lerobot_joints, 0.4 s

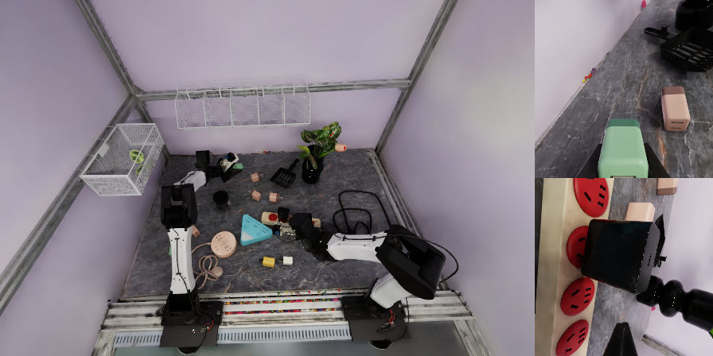R joints 49 91 35 17 35 -66, 319 -84 82, 85 10 -51, 51 8 86, 0. L joints 1 142 107 -7 52 51, 599 179 71, 47 -78 -41, -88 -41 -24, 27. Camera -111 26 876, 62 1 -78, -3 -100 -3
{"right_j1.pos": 49.1, "right_j2.pos": 90.6, "right_j3.pos": 35.3, "right_j4.pos": 16.5, "right_j5.pos": 34.9, "right_j6.pos": -66.4, "right_grip.pos": 0, "left_j1.pos": 1.4, "left_j2.pos": 141.8, "left_j3.pos": 106.6, "left_j4.pos": -6.6, "left_j5.pos": 51.9, "left_j6.pos": 50.6, "left_grip.pos": 28}

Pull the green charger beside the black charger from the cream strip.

{"right_j1.pos": 49.1, "right_j2.pos": 90.6, "right_j3.pos": 35.3, "right_j4.pos": 16.5, "right_j5.pos": 35.0, "right_j6.pos": -66.4, "right_grip.pos": 0, "left_j1.pos": 2.4, "left_j2.pos": 145.1, "left_j3.pos": 105.1, "left_j4.pos": 3.8, "left_j5.pos": 52.9, "left_j6.pos": 36.5, "left_grip.pos": 0}
